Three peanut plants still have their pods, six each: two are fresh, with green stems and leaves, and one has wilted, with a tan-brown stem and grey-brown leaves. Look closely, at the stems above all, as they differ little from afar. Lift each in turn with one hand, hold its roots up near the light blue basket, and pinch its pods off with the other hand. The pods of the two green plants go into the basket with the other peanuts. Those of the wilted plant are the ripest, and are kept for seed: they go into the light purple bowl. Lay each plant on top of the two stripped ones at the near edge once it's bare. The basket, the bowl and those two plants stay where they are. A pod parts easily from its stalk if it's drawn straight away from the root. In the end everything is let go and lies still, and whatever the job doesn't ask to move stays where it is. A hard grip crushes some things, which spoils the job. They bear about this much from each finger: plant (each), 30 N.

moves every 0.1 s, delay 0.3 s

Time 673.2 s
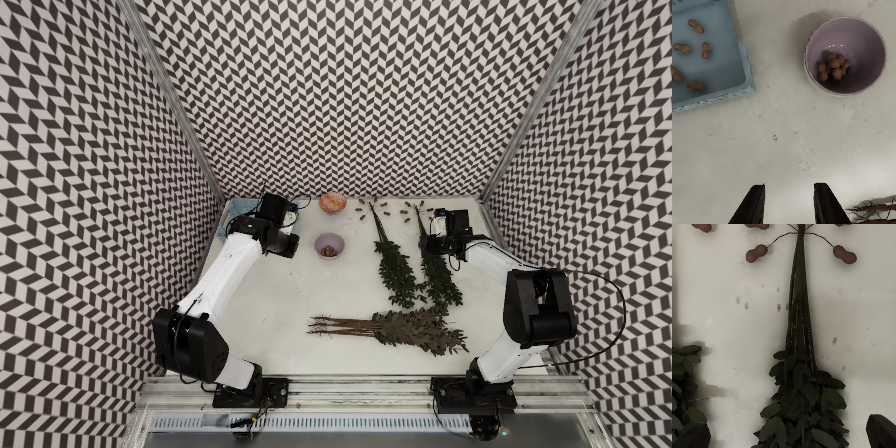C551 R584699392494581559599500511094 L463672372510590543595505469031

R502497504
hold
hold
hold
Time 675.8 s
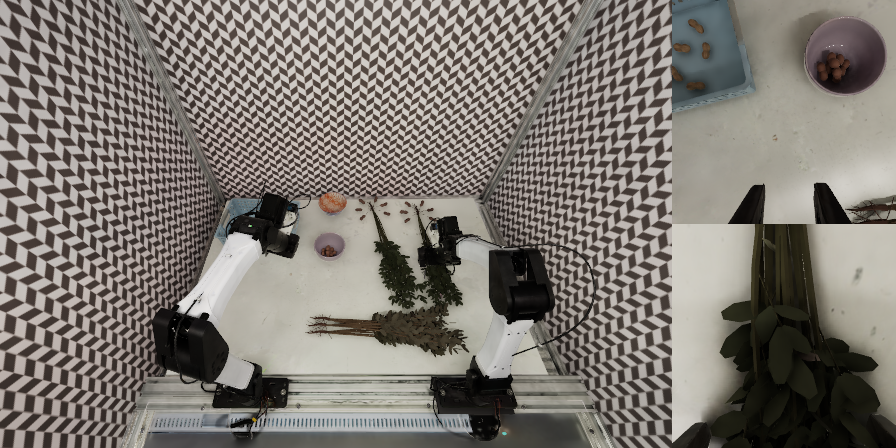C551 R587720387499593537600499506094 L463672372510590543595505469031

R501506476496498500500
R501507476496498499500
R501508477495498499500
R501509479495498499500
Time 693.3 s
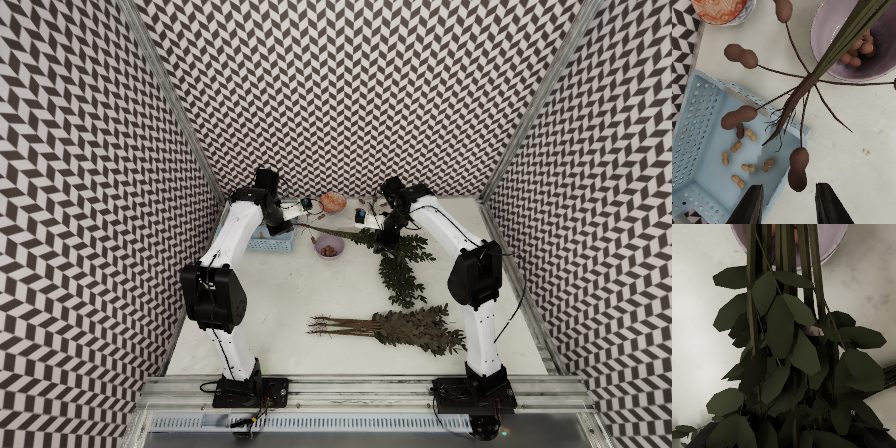C551 R533688385465594507521501598078 L459674394514590541537534413033

L491491493502497503500
L492491493502497503500
L492491492502497503500
L492491493502498503500
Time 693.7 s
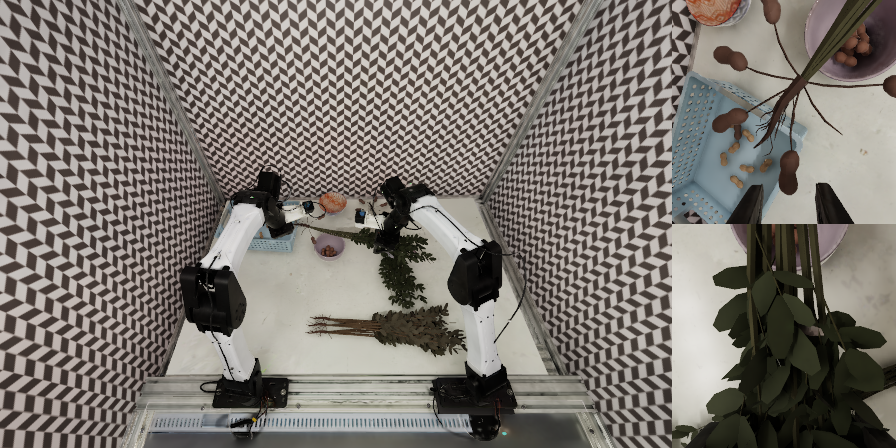C551 R533688385465594507521501598078 L460675393513590541536534413033

L493492493502498503500
L495495495
L497501497
L499503499
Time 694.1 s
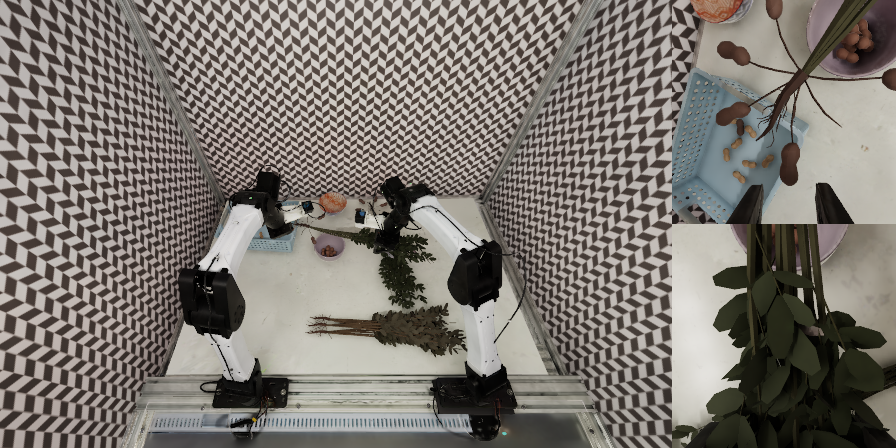C551 R533688385465594507521501598078 L459673393512590543536536414033

L500504499
L500503499
L501503499
L501502499
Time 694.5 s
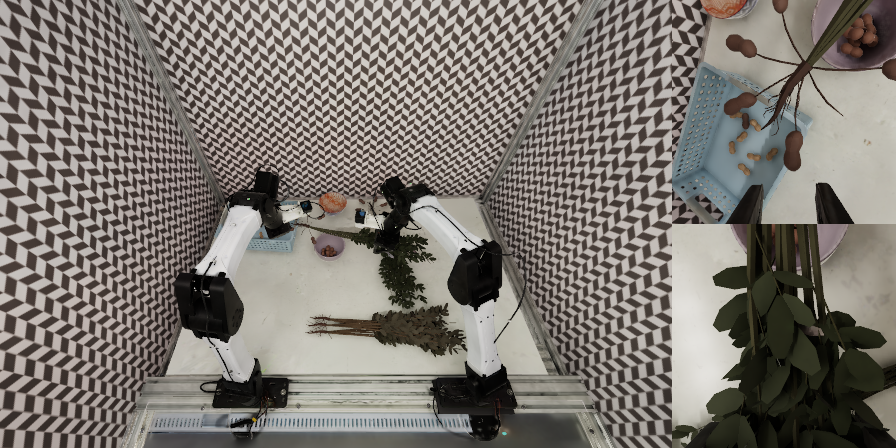C551 R533688385465594507521501598078 L458671392509589544536538415033

L501502500
L501502500
L501502500
L501502500
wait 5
L502514506
L505526512
L506532516
L506531519
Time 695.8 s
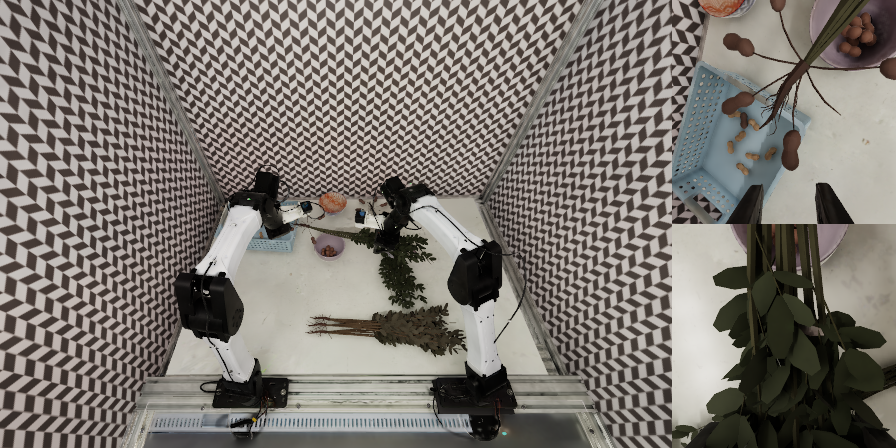C551 R533688385465594507521501598078 L458672391509589544536538415033

L503516516503500499495
L501504513504500499495
L501497510504500499500
L500497508503500499500
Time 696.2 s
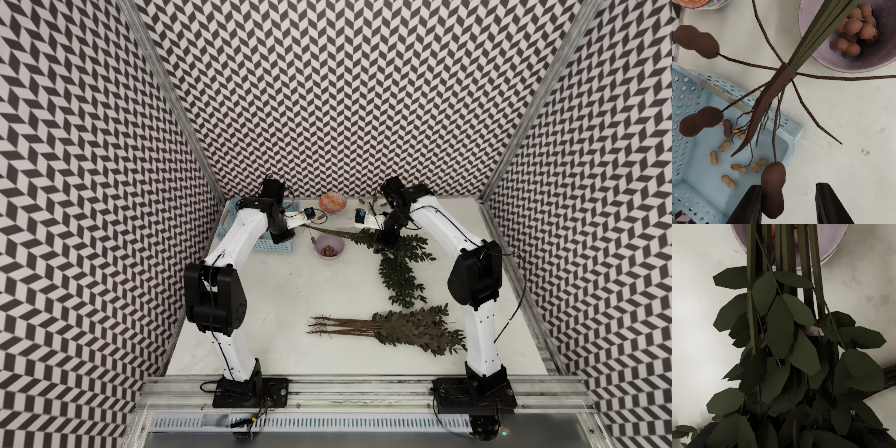C551 R533688385465594507521501598078 L460682393509591540536534413032

L500497507
L500497506
L500498506502500499495
L500498505502500499495
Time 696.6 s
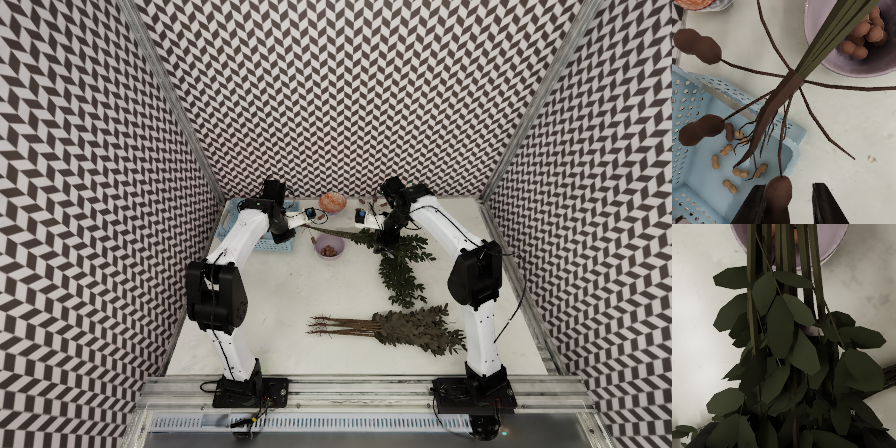C551 R533688385465594507521501598078 L460683395509591541536536414029

L500498503501500499492
L500497502501500500492
L500498501501500500492
L500498501501500500492
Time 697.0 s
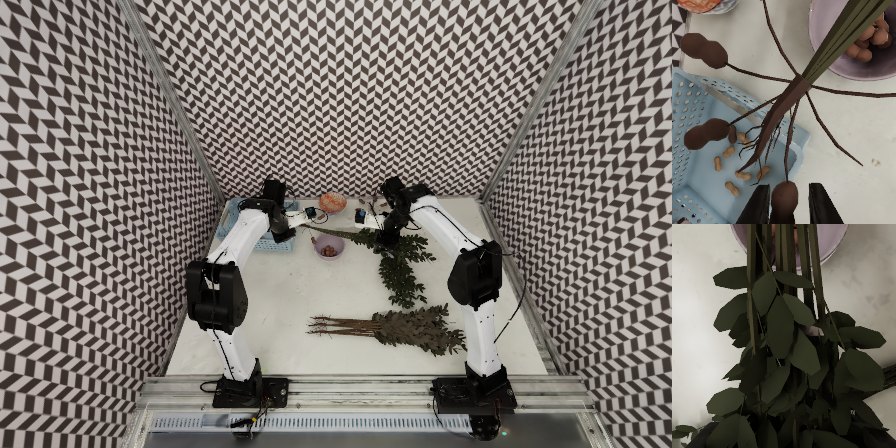C551 R533688385465594507521501598078 L460683396510590542536537414023

L499498501501500500493
L500498501500500500495
hold
hold
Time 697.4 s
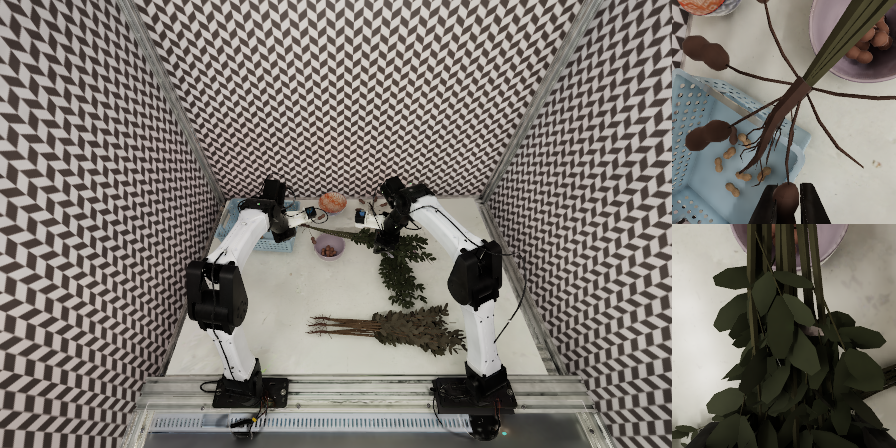C551 R533688385465593507521501598078 L460683396510590543536537414014

L495498498500500500506
L489498496
L484497494
L479496491
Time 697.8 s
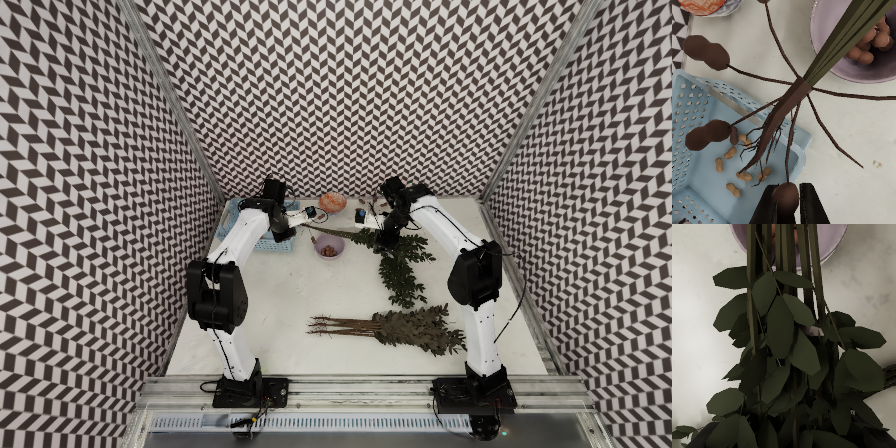C551 R533688385465593507521501598078 L460683396510590543536537414013

L473496489
R502500499 L469495486500498503500
R503500499 L463496499500494502500
R502500499 L462498512500492501500
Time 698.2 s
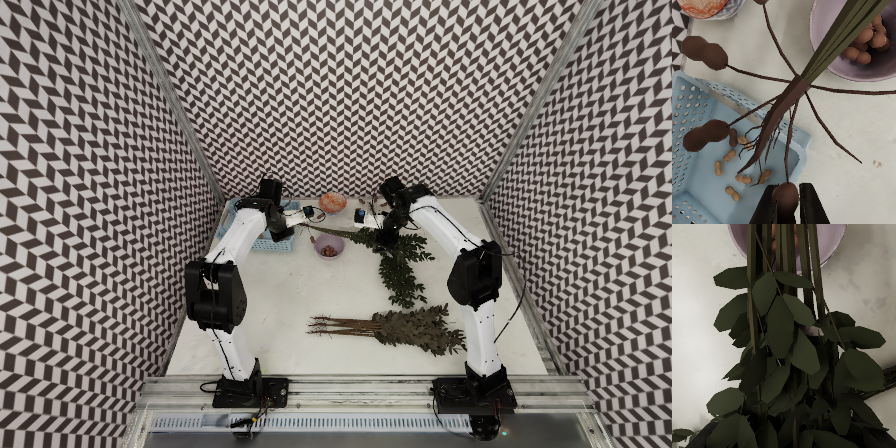C551 R532687386465593508521500598078 L459683396514590542536535413013

L469500520499493500500
R501499503 L477507529497493498500
R500499503 L483516531495493497500
R500499503 L486519531494492496500
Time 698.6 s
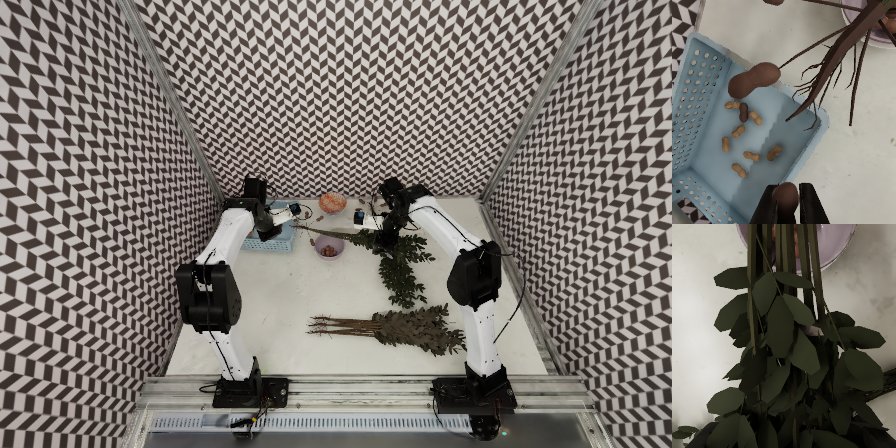C551 R532688384465594506520501598078 L448681398510589545542537417013

R500499502 L491516519494494496500
L492517517495493496500
L493520519495493496500
L492525527495492496500
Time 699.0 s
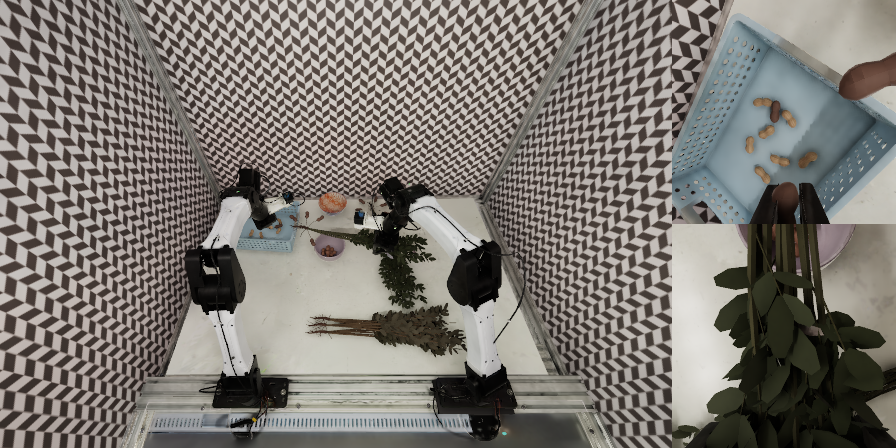C551 R532688384465594506520501598078 L441684411509589545548536420013

L493524518495493496500
L495533509494494497500
L498537504495495497500
L499543509496496497500
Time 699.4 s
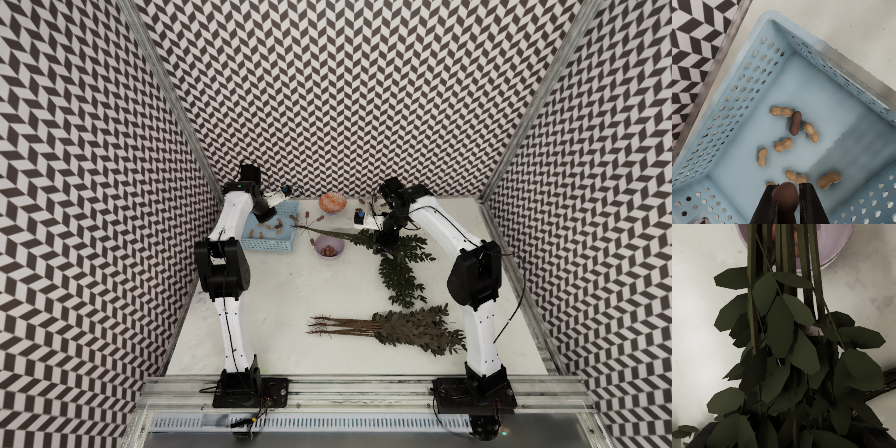C551 R532688384465594506520501598078 L439688421508589545554534423013

L500539507497497498500
L501545502496498498500
L502546499497499498500
L502543499
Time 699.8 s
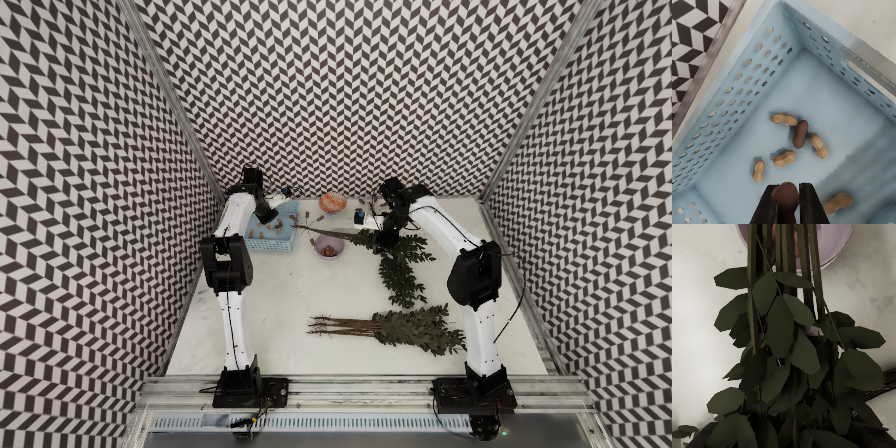C551 R532688384465594506520501598078 L438697425508589544558531425013

L502533499
L501522499
L501511499499499499514
L501509497499499499514
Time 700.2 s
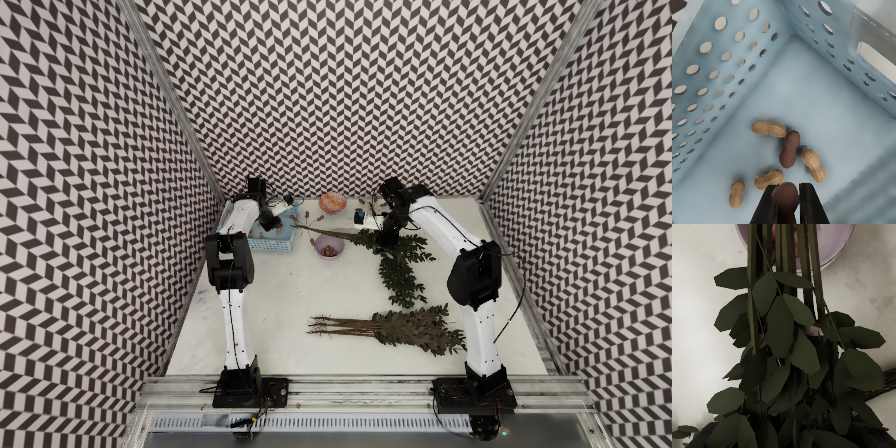C551 R532688385465594506520501598078 L439708425509590542559529425013

L501510495498500499509
L501510494497500499500
L501508494497500499500
L501505496
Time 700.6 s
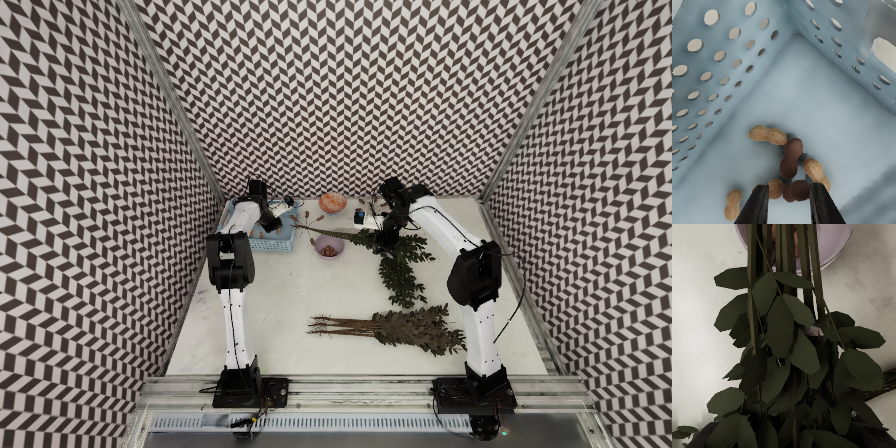C551 R532688385465594506520501598078 L439710426509590544559530425026

L501489496498498498500
L502472496499497497500
L504451491500496496500
L506431488502496496500
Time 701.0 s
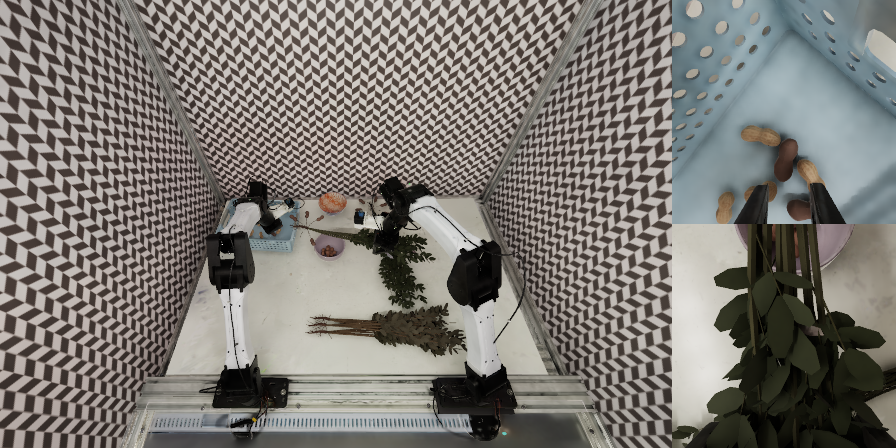C551 R532688385465594506520501598078 L439711425510590542560529425026

L510418480504496496508
L508427485505498497508
L510424482506498497505
L518428479505498496500
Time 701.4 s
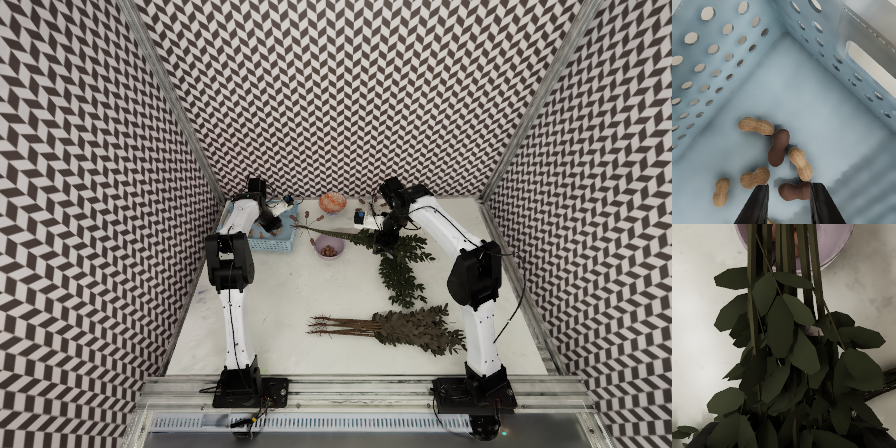C551 R532688385465594506520501598078 L440705423511591539564523426028

L526429471503498496500
L540429471504498495500
L550431473505497495500
L552448479504496495500
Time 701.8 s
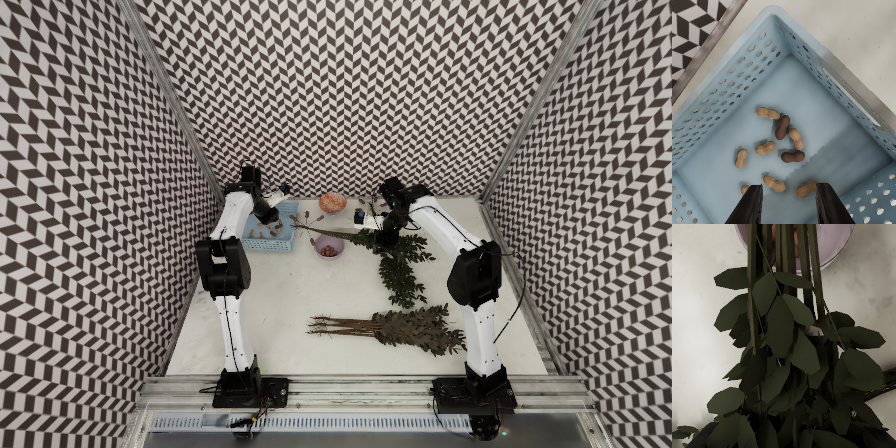C551 R532688385465594506520501598078 L442688418513590542567523429033

L549464484503495496500
L541477489502494498500
L536484492503493498500
L534487494503494499500
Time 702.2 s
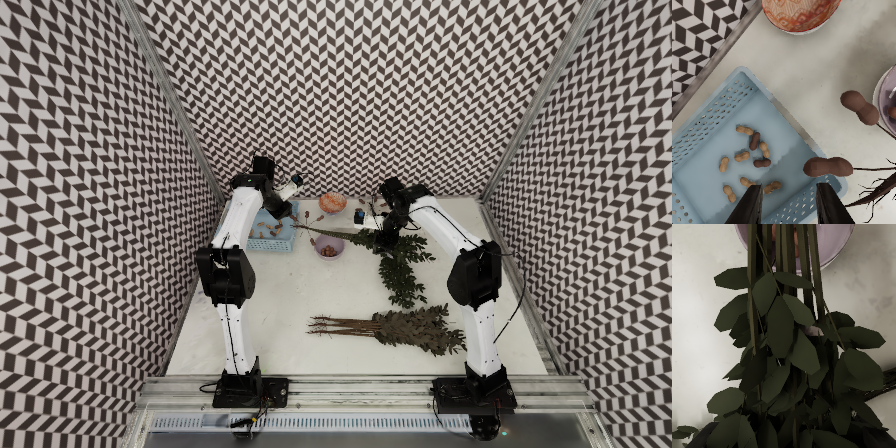C551 R532688385465594506520501598078 L458674412518588543568521430033

L531489496504494499500
L523488499505495499500
L517492500505495500500
L512493501505495500500
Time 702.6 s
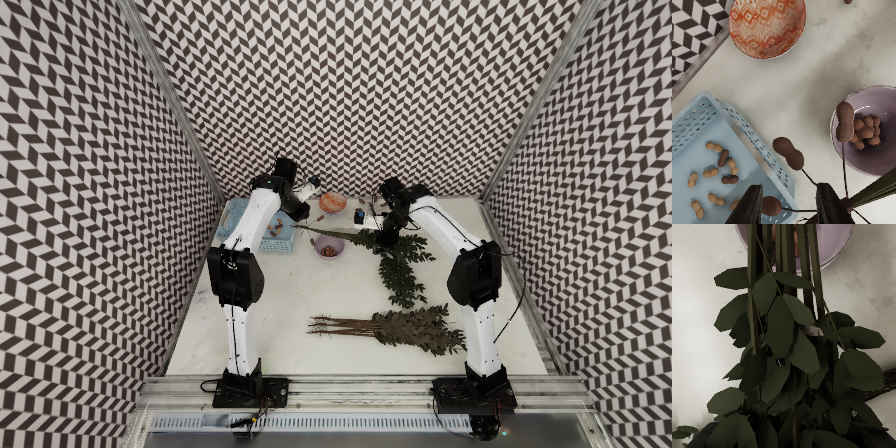C551 R532688385465594506520501598078 L472675409520589542570517431033

L510493501505495500500
L510491501505496500500
L509488502506497500500
L507487502506498500500
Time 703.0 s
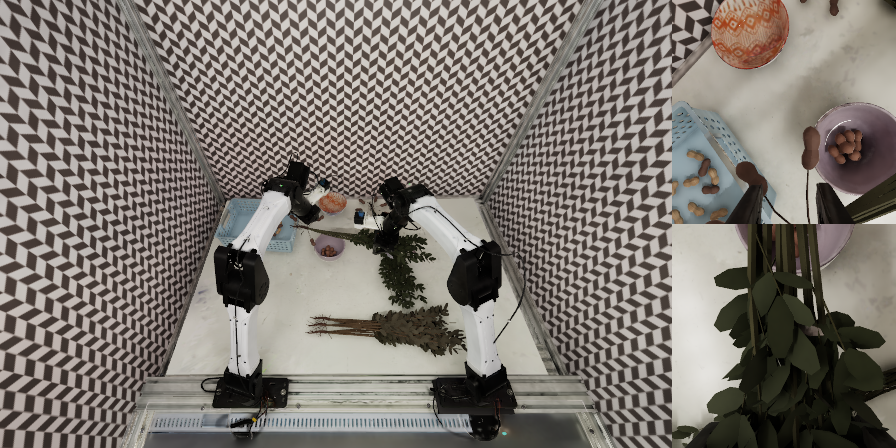C551 R532688385465594506520501598078 L479677408519589541573515433033

L506488502506498501500
L506488501505498501500
L507488501505498501500
L505488501505498501500
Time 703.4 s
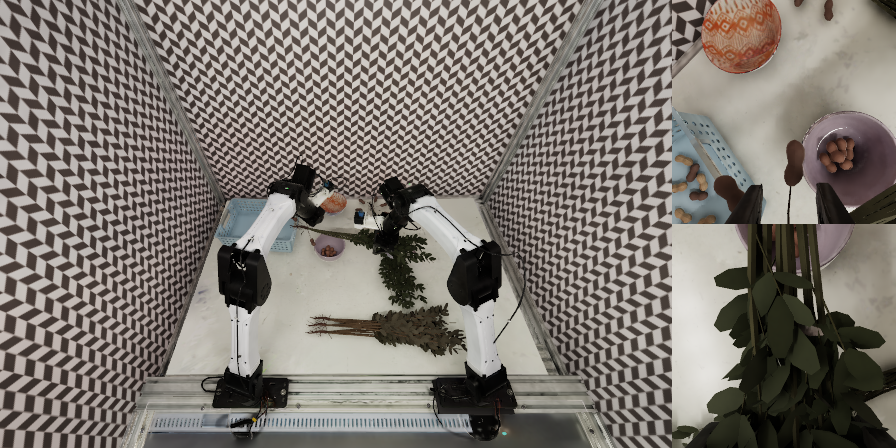C551 R532688385465594506520501598078 L482679407520589542574514434033

L502488502505499501500
L499488502505499501500
L499486502505499501500
L499486502505499501500
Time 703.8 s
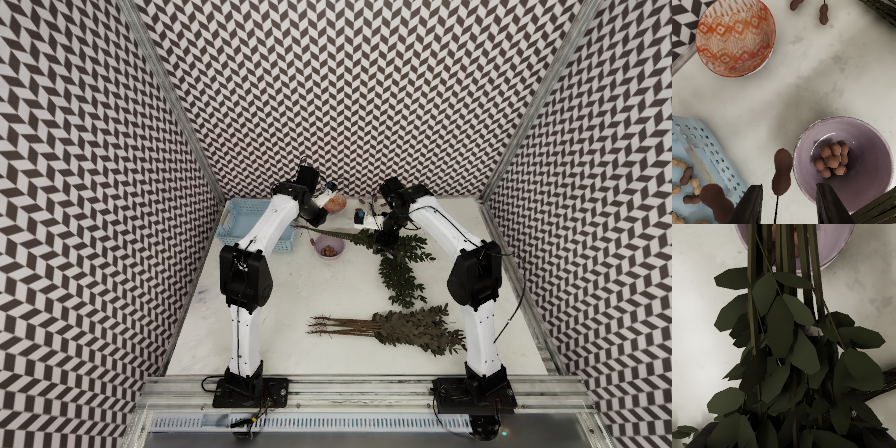C551 R532687385465594506520501598078 L485680407520588542575514435033

L498485502505499501500
L499486502505499501500
L499486501504499501500
L500488500503500500500
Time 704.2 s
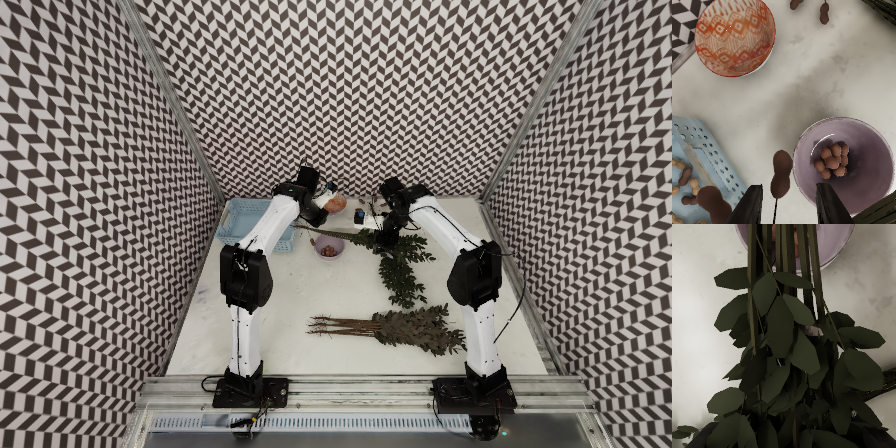C551 R532687385465594506520501598078 L485680407520588542575514435033

L500492500
L500497500
hold
hold
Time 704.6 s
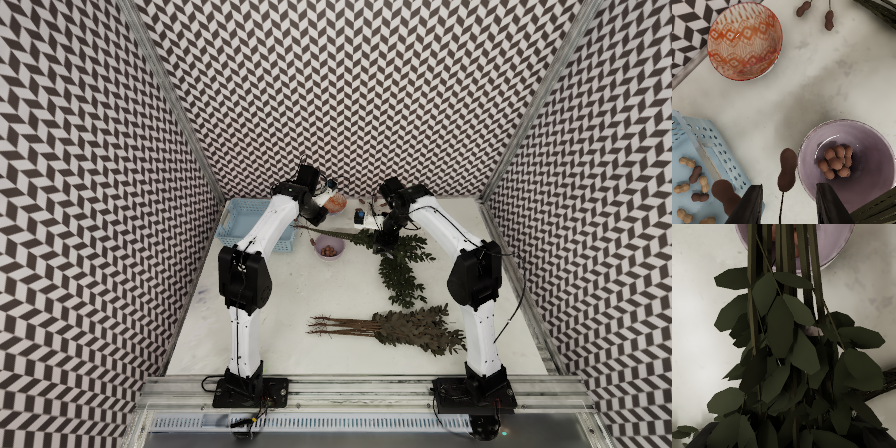C551 R532687385465594506520501598078 L484677408519587546575517436033

L501510505
L502521508
L503527511
L503534512
L502528510498500501495
L502527508497500501495
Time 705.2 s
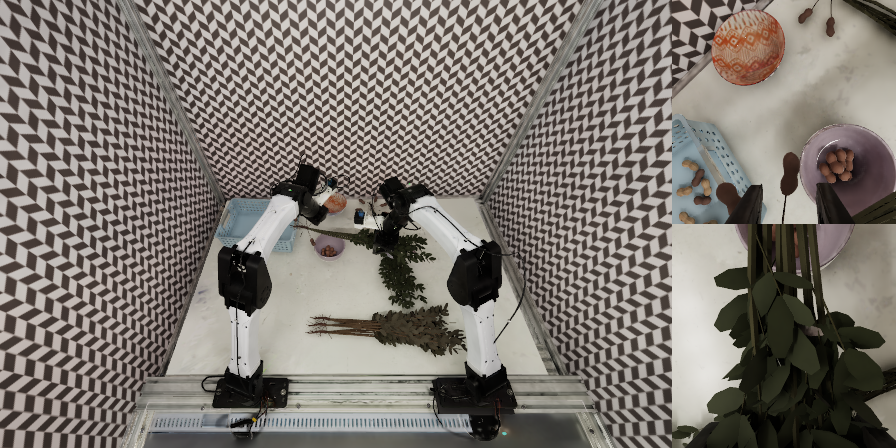C551 R532687385465594506520501598078 L485677409519586547575518437033

L500527504496500501500
L500526502496500501500
L500526502496500502500
L499524501495500502500
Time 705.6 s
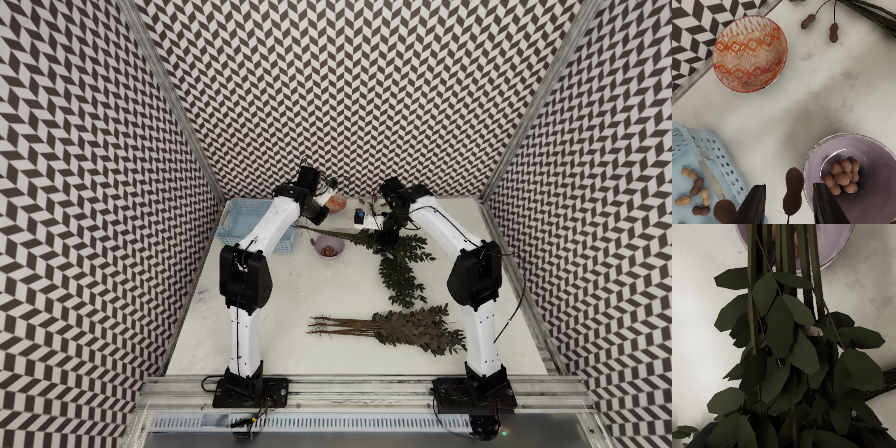C551 R532687385465594506520501598078 L486679411520585549575519437029

L499520501496500502495
L499515500497500501495
L499506500499500500492
L499500500500500500492
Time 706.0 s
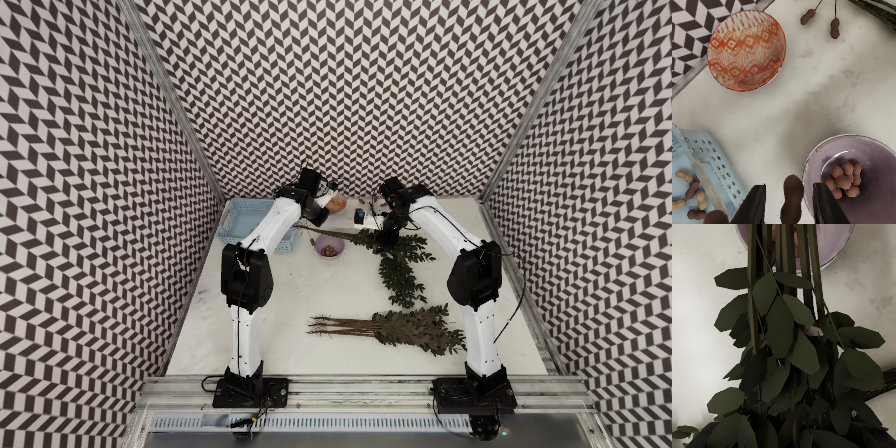C551 R532687385465594506520501598078 L486683411519586548575518437028

L499498501500500500492
L499498500500500500492
L499498500500500500493
L500499500500500500495
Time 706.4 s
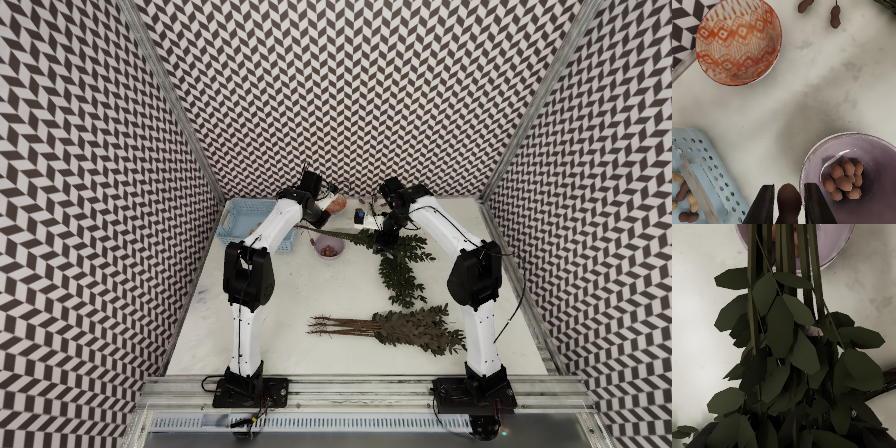C551 R532687385465594506520501598078 L486686411519587546575517436018

hold
hold
hold
L504498504500500500506
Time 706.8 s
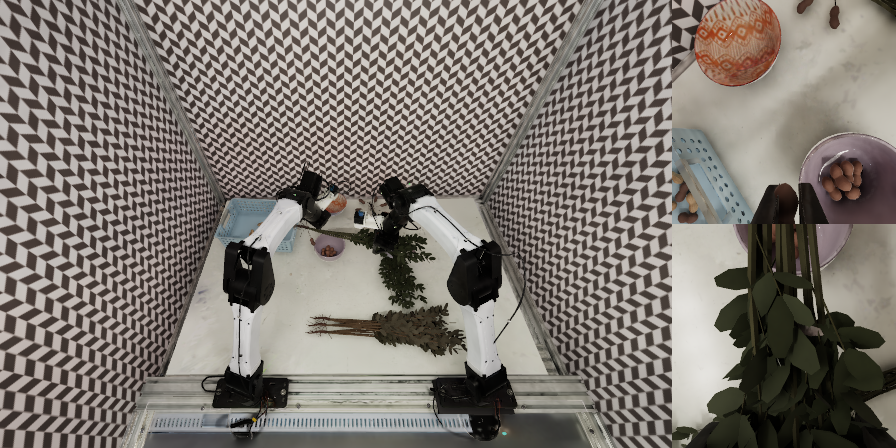C551 R532687385465593507520501598078 L486686411519587546575517436012

L507498507
L511498512
L514498513
R499501498 L517498514
R498500498 L518498514
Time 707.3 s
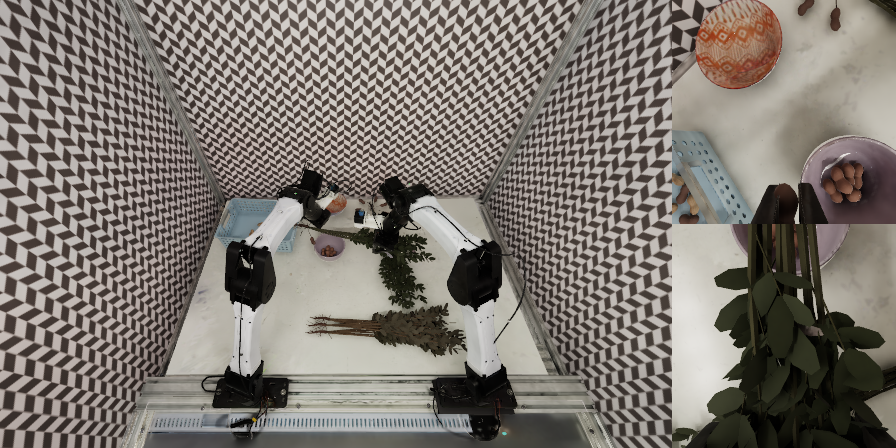C551 R532687385465593507522500598078 L487685412519587545575517436012

R496500496 L505486522506496496500
R495500496 L492475527511493492500
R497499500 L476471524510492491500
R499499502 L467466525511492490500
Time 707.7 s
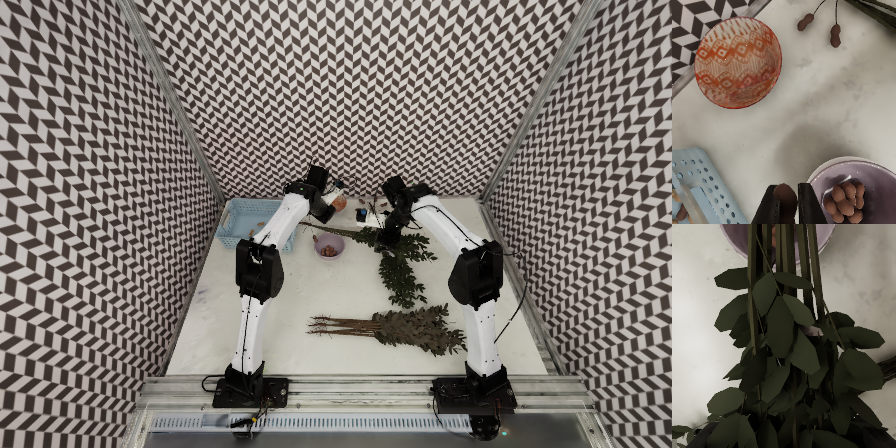C551 R534688386466594508523500597078 L491685417519587546575518436012

R500500503 L463463521510493490500
R500500503 L464464515509494491500
R501500503 L466466510508496491500
R501500502 L466467507508497491500
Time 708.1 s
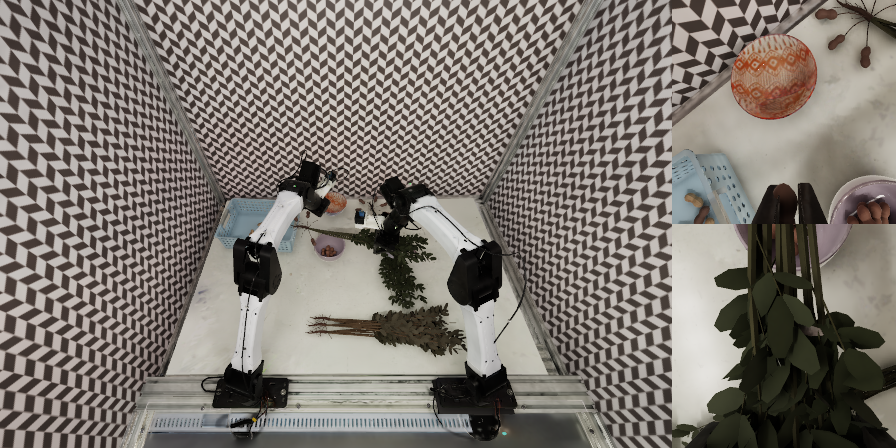C551 R533688385465594506520501598078 L483682425519583553580518443012

L464474505506498492500
L462482505505499493500
L463487505504499494500
L467496503503500495500
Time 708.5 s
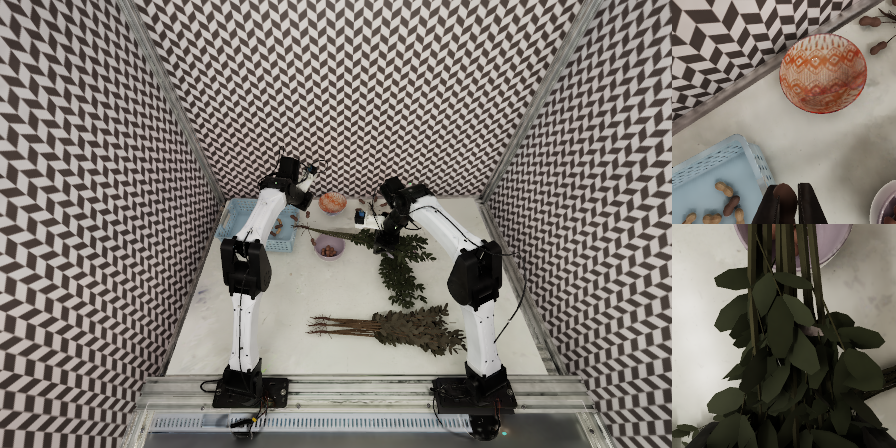C551 R533688385465594506520501598078 L469679429519580557585515450012

L470502503502500495500
L472509503501500495500
L477517503500499495500
L481526504500498496500
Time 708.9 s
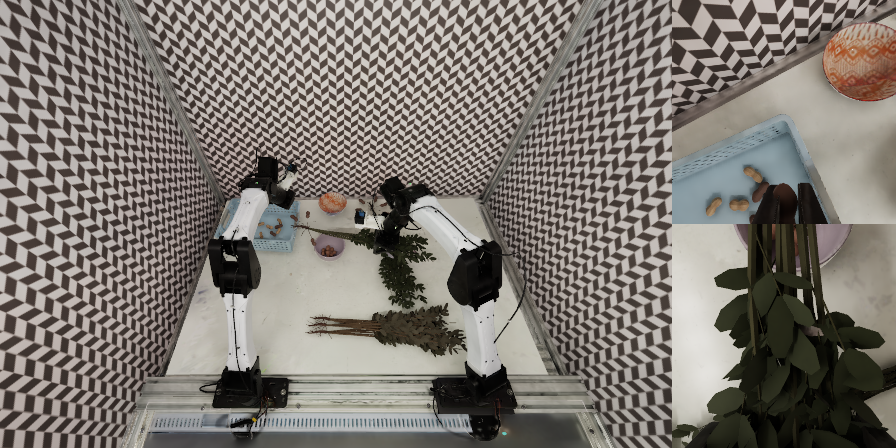C551 R533688385465594506520501598078 L455681431519579558589511455012

L485536504498498496500
L493542505497497496500
L499545506497495495500
L501548504497493495500
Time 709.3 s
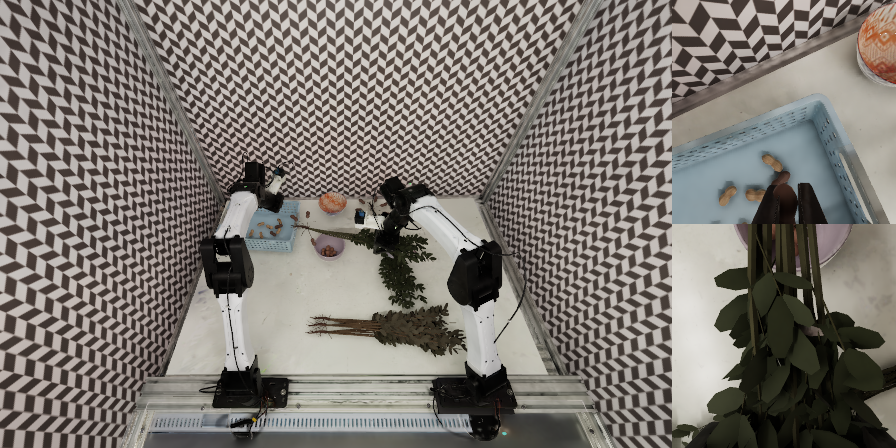C551 R533688385465594506520501598078 L445687431518580557591508459012

L504548503497492495500
L505547503497490496500
L504536504498491497500
L505522504500493498500
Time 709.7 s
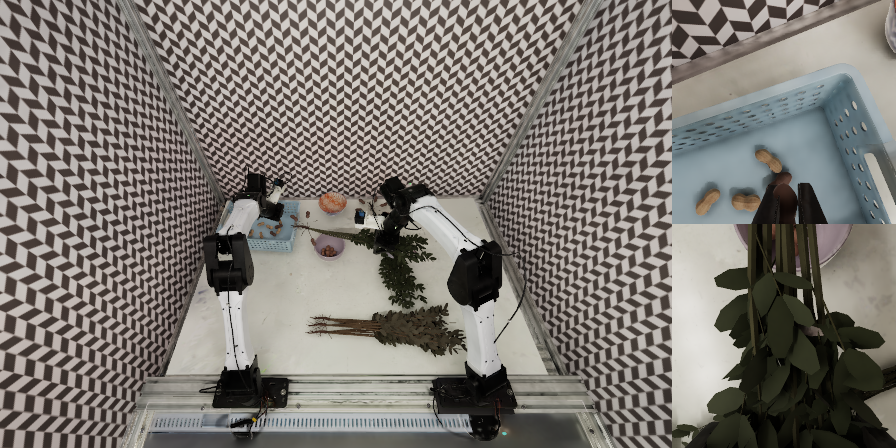C551 R532688385465594506520501598078 L443701431518583554593504463011

L506510504501496498500
L505502503502498498516
L504502502501499499516
L504503500501499499510
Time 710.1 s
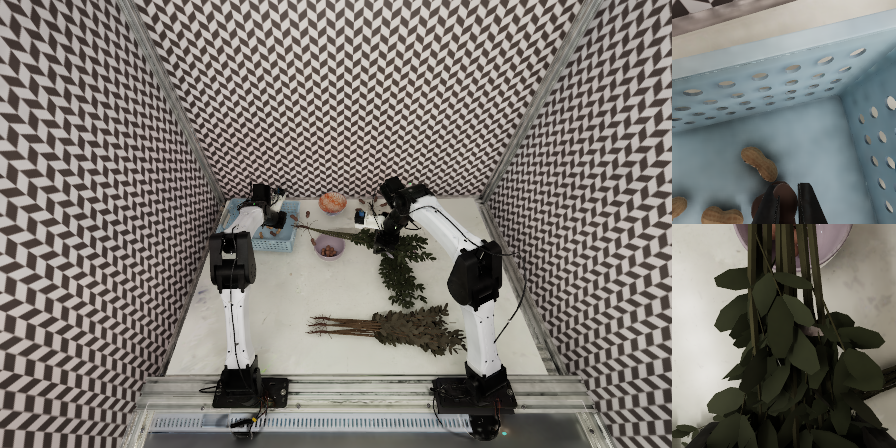C551 R532687385465594506520501598078 L443712431515584552596501470011

L504503500
L504503499
L503500500
L499483500
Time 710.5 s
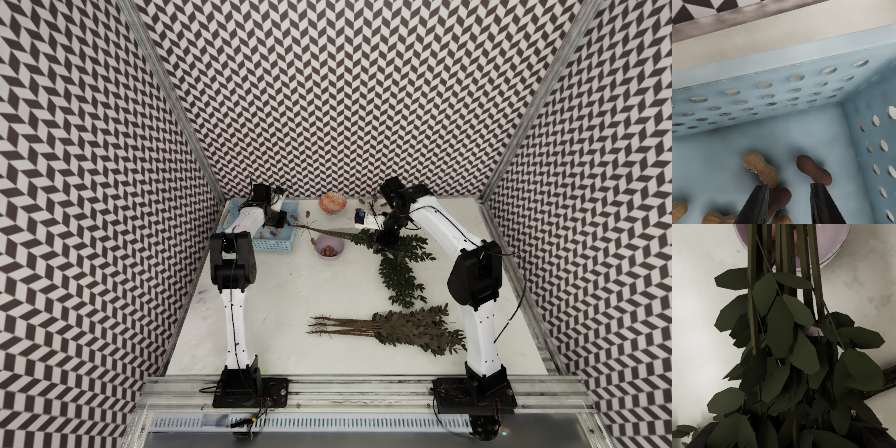C551 R532687385465594506520501598078 L443712431515583553596500472026

L494468498501499500500
L489448494501497500500
L485427492503496500500
L488431494504496500507
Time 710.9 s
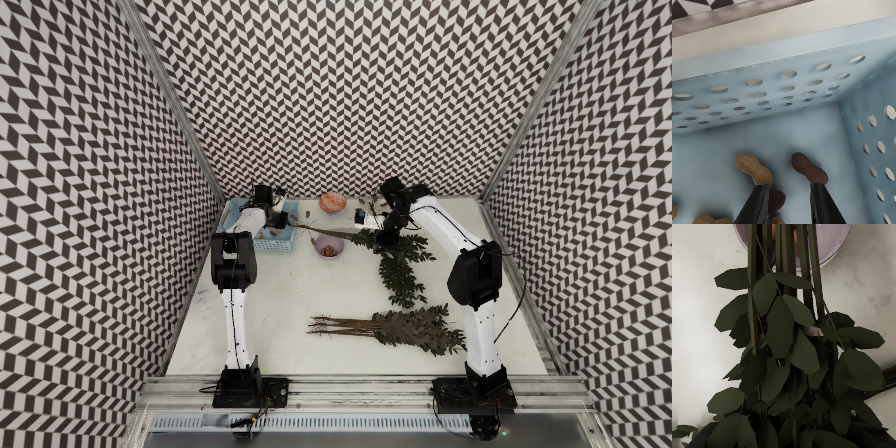C551 R532687385465594506520501598078 L444713431516583553596500472026

L494423491505494500507
L500424486504493500505
L512427479501491500500
L524425476501489500500
